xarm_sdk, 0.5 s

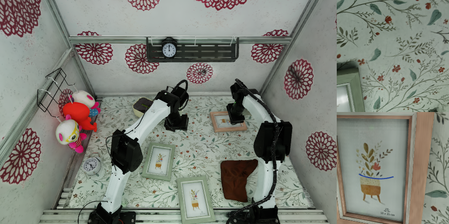R 480 -295 104, 23 -8 -97, -97 -7 -22, 59. L 365 5 164, 6 -28 -96, -20 -94 26, 55. Camera -124 59 886, 64 0 -77, 0 -100 -1
right.set_servo_cartesian([479.5, -294.7, 104.5, -167.1, -5.5, -86.9])
right.set_gripper_position(547)
left.set_servo_cartesian([364.9, 5.1, 164.2, 164.9, -6.4, -10.4])
left.set_gripper_position(516)

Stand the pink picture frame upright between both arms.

right.set_servo_cartesian([478.4, -297.5, 99.1, -167.4, -4.5, -86.7])
right.set_gripper_position(537)
left.set_servo_cartesian([361.7, 5.4, 162.1, 165.1, -5.3, -10.3])
left.set_gripper_position(504)
